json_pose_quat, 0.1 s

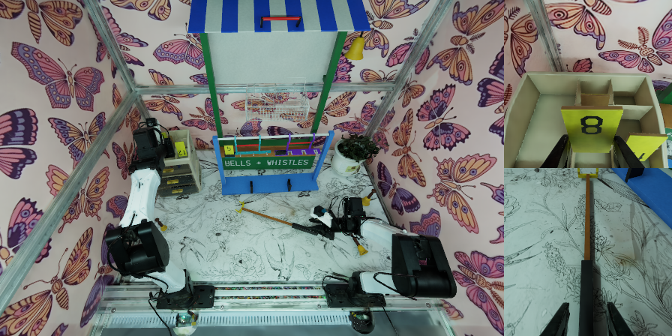R 251 -186 69, 28 76 -59, 94 -34 1, 30. L 488 415 320, 87 18 -45, 20 -98 -2, 35. Camera -115 62 903, 63 0 -78, -1 -100 -1
{"right": {"position": [0.251, -0.186, 0.069], "rotation": [0.255, -0.729, -0.513, -0.373], "gripper": 0.030}, "left": {"position": [0.488, 0.415, 0.320], "rotation": [0.058, -0.848, -0.079, -0.521], "gripper": 0.035}}

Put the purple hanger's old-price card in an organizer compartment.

{"right": {"rotation": [0.256, -0.730, -0.513, -0.373]}, "left": {"position": [0.490, 0.413, 0.289], "rotation": [0.050, -0.847, -0.060, -0.526], "gripper": 0.032}}
